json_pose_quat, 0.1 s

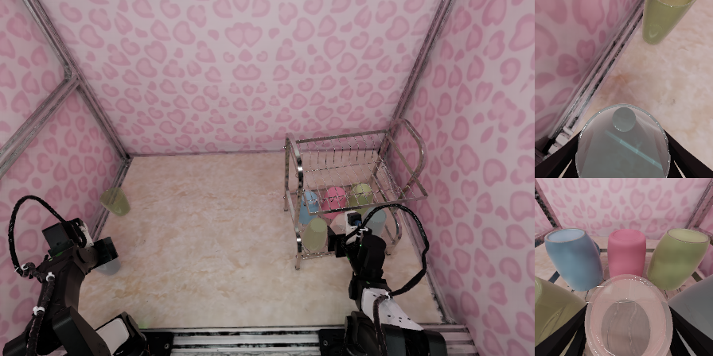R 304 -305 106, 94 12 -32, 13 -99 1, 85. L 233 455 94, 48 28 -83, 50 -86 0, 79. Camera -132 -77 875, 64 1 -76, -1 -100 -2
{"right": {"position": [0.304, -0.305, 0.106], "rotation": [0.034, -0.810, -0.058, -0.583], "gripper": 0.085}, "left": {"position": [0.233, 0.455, 0.094], "rotation": [0.077, -0.923, -0.249, -0.282], "gripper": 0.079}}

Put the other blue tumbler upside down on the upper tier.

{"right": {"position": [0.291, -0.307, 0.133], "rotation": [0.030, -0.803, -0.057, -0.592], "gripper": 0.086}, "left": {"position": [0.236, 0.451, 0.112], "rotation": [0.069, -0.922, -0.250, -0.287], "gripper": 0.039}}
